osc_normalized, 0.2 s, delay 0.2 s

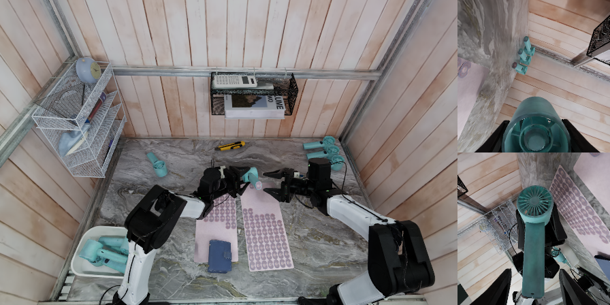R 370 -116 183, 38 86 -33, -56 -7 -82, 57. L 438 -56 127, 54 -83 -14, 36 8 93, 54. Camera -93 48 896, 64 -3 -76, -2 -100 3

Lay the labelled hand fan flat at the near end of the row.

[0.018, 0.042, -0.018, -0.007, 0.010, 0.008, -0.22, 0.000, 0.000, 0.000, 0.000, 0.000, 0.000, 0.74]
